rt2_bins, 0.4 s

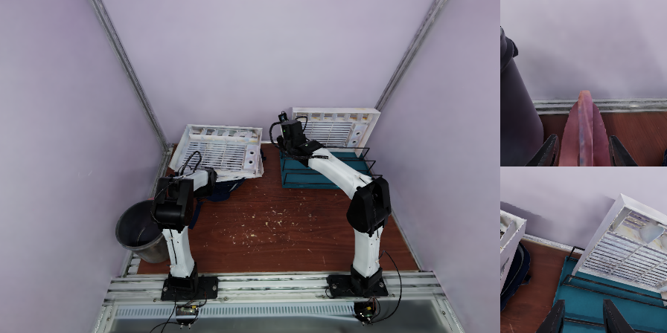R 540 -95 257, 88 -8 -47, 9 -94 33, 33. L 338 427 118, 4 96 -28, 100 -4 0, 42. Camera -116 77 861, 63 0 -78, -1 -100 -1

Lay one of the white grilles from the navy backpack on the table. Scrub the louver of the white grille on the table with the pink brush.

0 117 172 124 175 143 111 154 128 128 128 128 128 128 130
